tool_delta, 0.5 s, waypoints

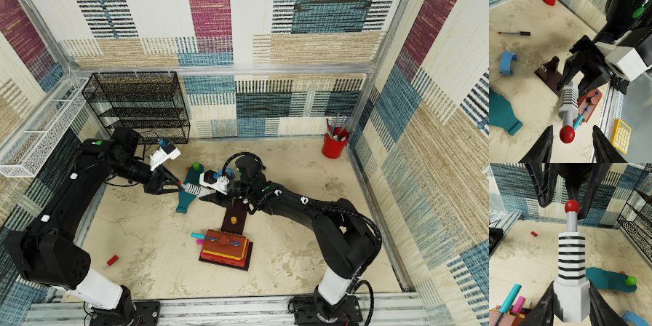R -142 668 424, -95 31 9, 4 -16 99, 34. L -212 604 412, 75 65 5, 42 -42 -80, 42. Camera 881, -1 77 63, 100 2 0

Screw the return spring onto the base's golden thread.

R499499500500500500466 L502495528502501500501
